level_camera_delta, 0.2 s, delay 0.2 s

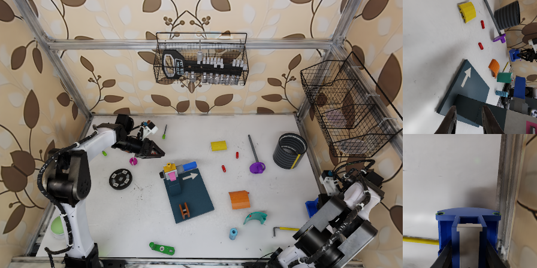R 429 815 310, -3 97 24, 100 3 1, 32. L -184 776 521, 83 56 -1, 52 -78 -35, 28. Camera 901, -1 78 63, 100 2 0

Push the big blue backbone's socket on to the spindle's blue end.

R500491501503499497468 L500500500500500500501
